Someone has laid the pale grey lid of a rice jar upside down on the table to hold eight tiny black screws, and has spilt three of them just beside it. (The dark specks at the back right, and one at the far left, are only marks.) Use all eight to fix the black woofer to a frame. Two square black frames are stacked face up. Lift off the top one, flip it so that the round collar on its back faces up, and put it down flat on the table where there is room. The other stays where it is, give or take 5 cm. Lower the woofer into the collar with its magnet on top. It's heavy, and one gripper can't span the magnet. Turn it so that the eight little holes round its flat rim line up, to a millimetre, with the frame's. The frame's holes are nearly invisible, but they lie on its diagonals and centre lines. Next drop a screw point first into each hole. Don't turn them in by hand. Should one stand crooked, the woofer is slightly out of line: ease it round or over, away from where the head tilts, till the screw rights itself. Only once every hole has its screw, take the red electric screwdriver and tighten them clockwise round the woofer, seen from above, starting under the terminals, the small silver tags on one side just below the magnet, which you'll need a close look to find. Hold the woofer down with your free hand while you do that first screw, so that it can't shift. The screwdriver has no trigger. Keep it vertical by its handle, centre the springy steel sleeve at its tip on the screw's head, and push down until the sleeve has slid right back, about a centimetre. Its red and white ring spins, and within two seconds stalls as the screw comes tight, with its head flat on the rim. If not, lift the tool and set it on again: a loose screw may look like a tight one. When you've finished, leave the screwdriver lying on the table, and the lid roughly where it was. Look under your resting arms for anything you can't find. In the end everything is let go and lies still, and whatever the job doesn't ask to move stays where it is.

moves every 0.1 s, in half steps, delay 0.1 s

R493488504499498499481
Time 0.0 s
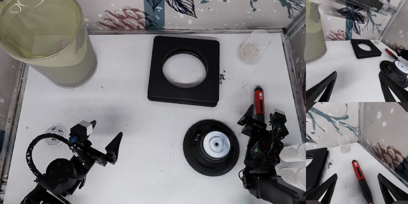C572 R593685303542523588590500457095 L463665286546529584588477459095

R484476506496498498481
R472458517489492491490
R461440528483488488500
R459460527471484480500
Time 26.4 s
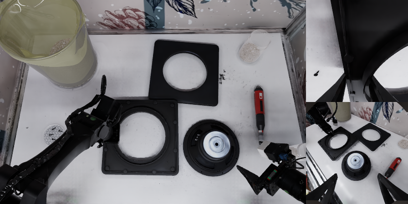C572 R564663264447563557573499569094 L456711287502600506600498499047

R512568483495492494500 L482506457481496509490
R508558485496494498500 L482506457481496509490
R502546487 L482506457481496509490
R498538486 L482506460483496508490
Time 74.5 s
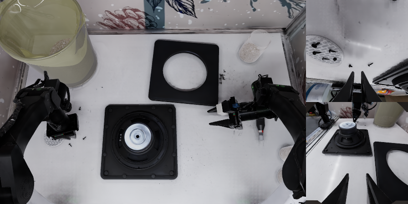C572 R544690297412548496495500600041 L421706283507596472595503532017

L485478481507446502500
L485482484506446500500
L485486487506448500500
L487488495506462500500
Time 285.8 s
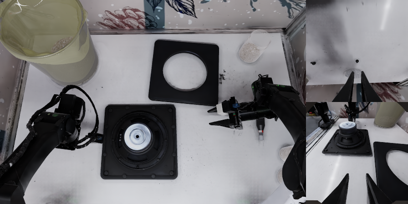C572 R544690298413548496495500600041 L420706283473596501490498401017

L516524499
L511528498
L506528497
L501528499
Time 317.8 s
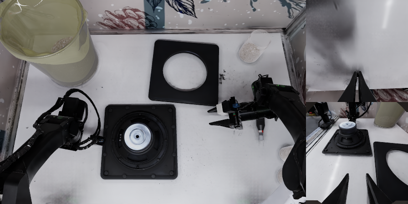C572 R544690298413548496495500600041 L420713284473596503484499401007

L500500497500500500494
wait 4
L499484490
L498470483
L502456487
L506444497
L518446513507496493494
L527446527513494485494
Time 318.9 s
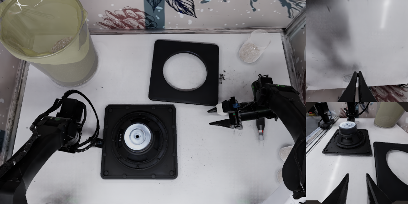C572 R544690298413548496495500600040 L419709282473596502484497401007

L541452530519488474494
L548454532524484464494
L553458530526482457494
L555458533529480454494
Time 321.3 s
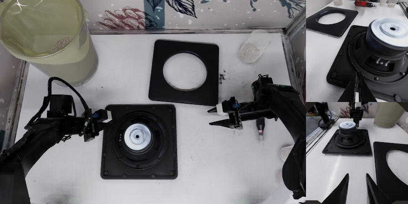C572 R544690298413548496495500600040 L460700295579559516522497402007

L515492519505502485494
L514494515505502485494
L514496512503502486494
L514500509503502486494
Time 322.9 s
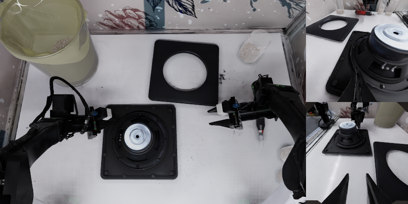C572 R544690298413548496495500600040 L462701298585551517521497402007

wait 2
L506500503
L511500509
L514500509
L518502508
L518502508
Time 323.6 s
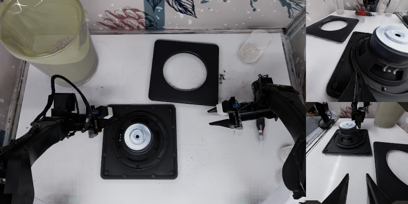C572 R544690298413548496495500600040 L464701299585550516521496402007

L517504509
L513510505
L508516503
L504518502
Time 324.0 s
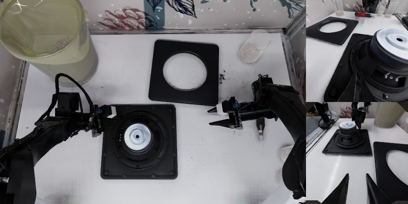C572 R544690298413548496495500600040 L467701300586549516520497402007

L500518497
L499516496
L497514494
L497514494
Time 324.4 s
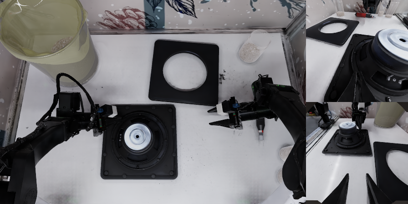C572 R544690298413548496495500600040 L467701300586549516520497402007

L497514494
L496512496
L497508500
L497504500
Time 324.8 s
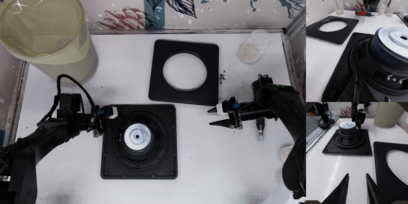C572 R544690298413548496495500600040 L467702299585550516521497402007

hold
hold
hold
hold
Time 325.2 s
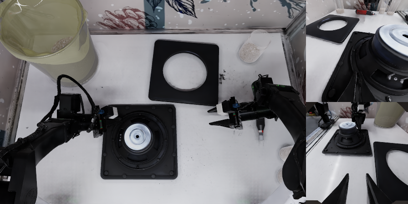C572 R544690298413548496495500600040 L467703299584551517521497402007

hold
L503500500
L503502500
L503502500
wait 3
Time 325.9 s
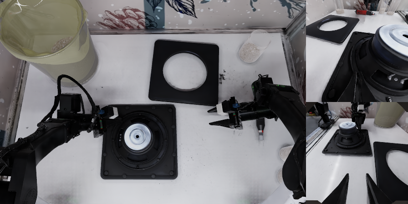C572 R544690298413548496495500600040 L467703299584551517521498402007

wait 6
L501504499
L501508499497500500494
L503512500
L501512501496500501494
L500508503
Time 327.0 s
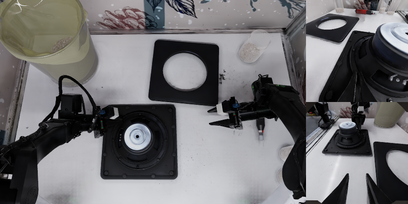C572 R544690298413548496495500600040 L467705299584551516521496402007

hold
hold
hold
hold
hold
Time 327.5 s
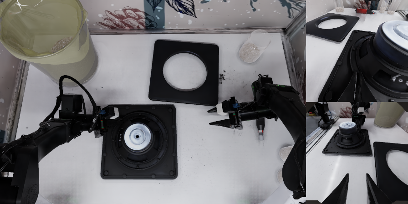C572 R544690298413548496495500600040 L467705299584551516521496402007

hold
hold
hold
hold
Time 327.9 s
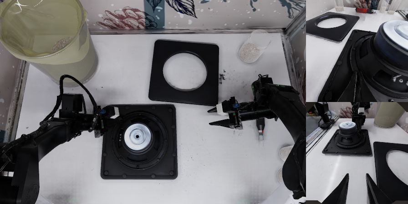C572 R544690298413548496495500600040 L467705299584552516521495402007

L500498497499500499514
L500498497500500497508
L500498500500500497505
hold
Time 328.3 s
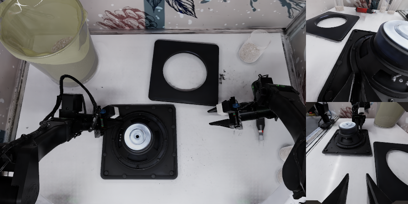C572 R544690298413548496495500600040 L467705299584552516521495402015

hold
hold
hold
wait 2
R518502502491508490500 L500484494
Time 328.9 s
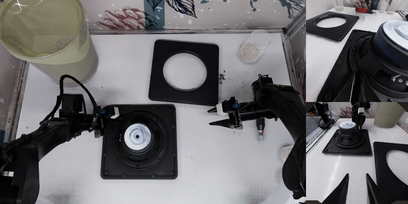C572 R544690298413548496495500600040 L467705299584552515521494402015

R537502504480516481500 L500470489
R549498509471522472500 L501458486
R556490516469526466500 L501444486
R554484521469528463500 L487442468501502501500
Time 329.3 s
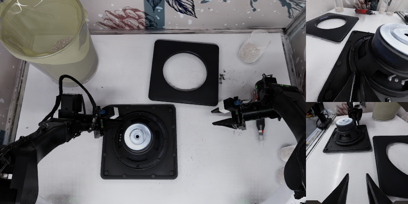C572 R550691299417555497504511599040 L467702298585551515521495402014

R553482519466528463500 L474448451501502504500
R549484512467528465500 L462460432500504506500
R545488510470526468500 L449474422501504507500
R541490506471526472500 L447482419501504507500
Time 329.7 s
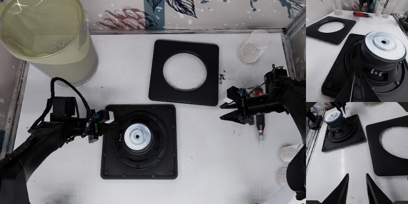C572 R556690302425566499517522596040 L464696292584552515521495402014

R542490507474526472500 L447484416500504506500
R543490512476526474500 L448480414
R542490510478524474500 L452480419503502503500
R541492512478526474500 L452480416503498500500
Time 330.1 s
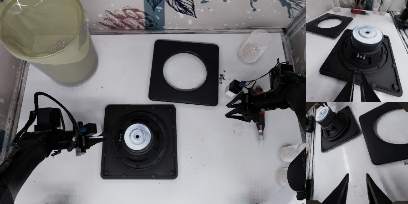C572 R561689304433574498531530590040 L454695282582554516522496403014

R542498510476528474500 L454480415501494499500
R541500509477526475500 L458482422503494497500
R546502512476530474500 L455482425503486497500
R548508513473532471500 L451484423503478494500
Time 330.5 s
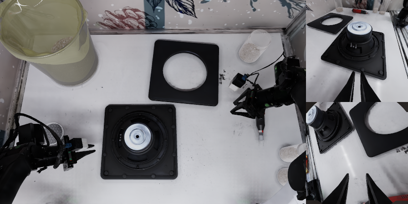C572 R566687306441581499545534583040 L445693271581554523529497404014

R539512510475526476500 L466484436503482494500
R542514510474530475500 L486488461502494496500
R548516510474534472500 L504490483
R555514515473538468500 L507492490
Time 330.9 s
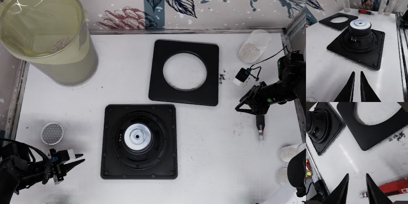C572 R571688309452587497561536571040 L438692265578552533539499408014

R559514516472542466500 L506492492
R559516516473542465500 L505490493
R559518514473544465500 L505490493
R559520514475544464500 L505490493
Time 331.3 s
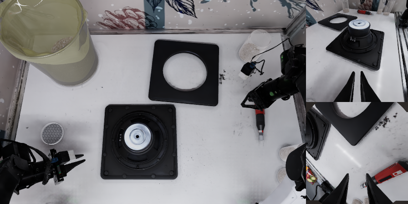C572 R578688312463593496576533556040 L439692265579552533539499408014

R560520515475546464500 L505490493
R560520515476546462500 L503492494
R560520515479546462500 L501492499
R560520512480546461500 L500494500
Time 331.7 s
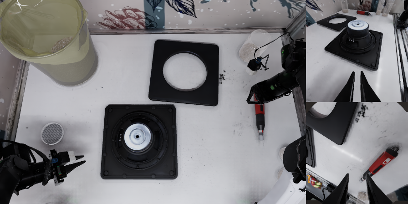C572 R585690315476597492590525535040 L439692264580552531538498408014

R559520514480546461500
R546516509486534470500
R544516509487532471500
R539516504488528473500
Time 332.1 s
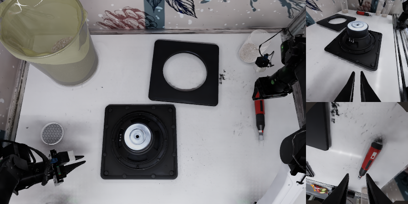C572 R592692316489599488598513514040 L439691264580552531538497408014

R539514510491528473500
R532514508494520479500
R528514510495518480500
R525514512495518480500
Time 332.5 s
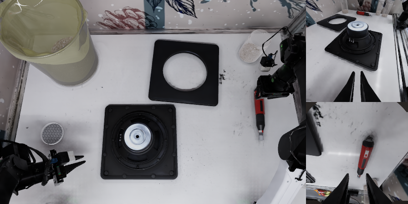C572 R595693317495599486600506504040 L439691264580552531538498407014

R523516516494520479500
R523518516494520479500
R521518514494518479500
R514514506495512483500
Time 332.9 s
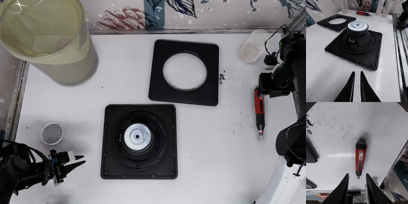C572 R598694320500599484600499494040 L439691264580552531538498407014

R511508503496506487500
R510506505499502490500
R510506505499502490500
R508506506500500492500
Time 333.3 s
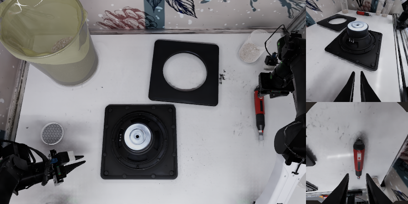C572 R598695319502598483599496491040 L439691264580552531538498407014

R508506506500500492500
R507506507499500493500
R505506506
R504506504
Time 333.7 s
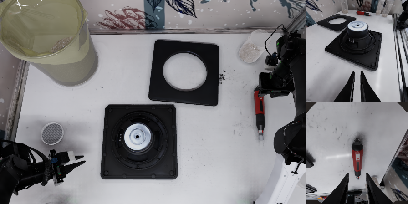C572 R599695320505598482599493490040 L439691264580552531538498407014

hold
hold
hold
hold
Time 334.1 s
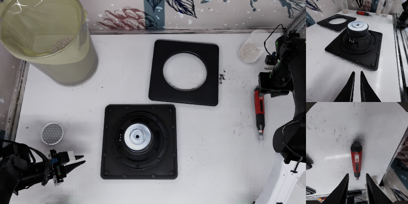C572 R599696320506598482599492490040 L439691264580552532538498407014

R500516494501500504526
R500532489500500508526
R501544486502500511514
R502534493509500513500
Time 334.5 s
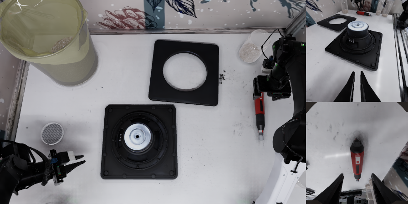C572 R599703317505597476599493491066 L439691264580552532538498407014

R504520504514498512500
R505502514519498509500
R502492520520498506500
R498492515518498505500
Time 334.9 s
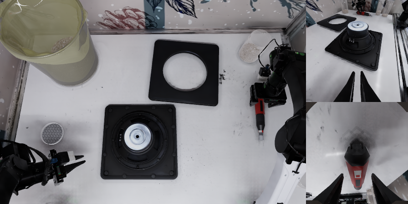C572 R599710315502597475599496490066 L439691264580552532538498407014

R498492513515498505500
R500490511515498505500
R500486511514498503500
R500484511514498503500
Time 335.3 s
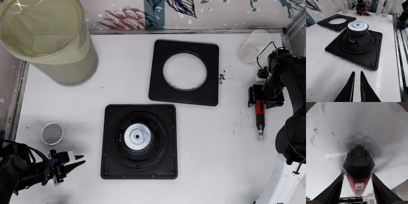C572 R599713315501597477600497491066 L439691264580552532538498407014

R501488510513498505500
R501492510513498505500
R501492510511500503500
R501492510511500503500
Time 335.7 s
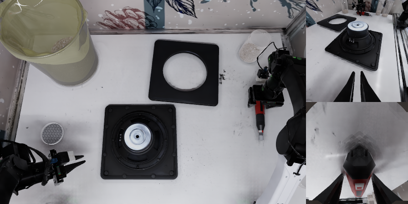C572 R599713315501598478600497491066 L439691264580552532538498407014

R501492510510500505500
R500492508508500503500
R500492508508500503500
R501492510508500503500
R500492508508500503500
R501492510508498503500
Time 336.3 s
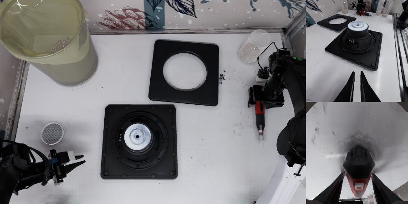C572 R599713315500598480600498491066 L439691264580552532538498407014

R500492508507498502460
R500490506506498500460
R500490500501500499460
R500492497499500499469
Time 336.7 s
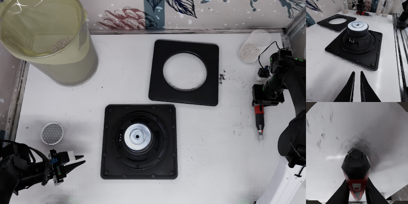C572 R599713316500599483600499491032 L439691264580552532538498407014

R500492497499500499469
R500492497499500499469
R500492497
R500492497
R500492497
R500492497
R500494497
